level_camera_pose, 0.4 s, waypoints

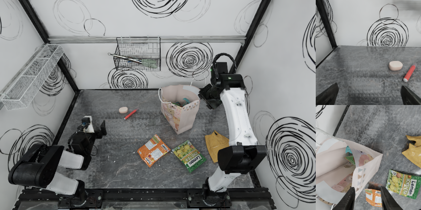R 231 577 498, -6 90 43, 62 37 -69, 38. L -355 745 483, -2 14 99, 100 0 2, 93. Camera 879, 0 77 64, 100 0 0
R558644375494590543562537431038 L411686371498514599600500502093

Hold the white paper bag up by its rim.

R552639378468582547534556425038
